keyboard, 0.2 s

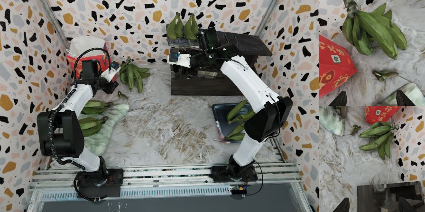R 80 539 571, -64 66 40, 6 -47 88, 60. L -239 665 604, 24 66 71, 78 30 -55, 58. Camera 851, 0 83 56, 100 0 0

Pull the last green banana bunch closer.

R> a16 f24 s27 i1 q9 l6 x1 L> d11 r5 w48 k1 q3 l6 x1
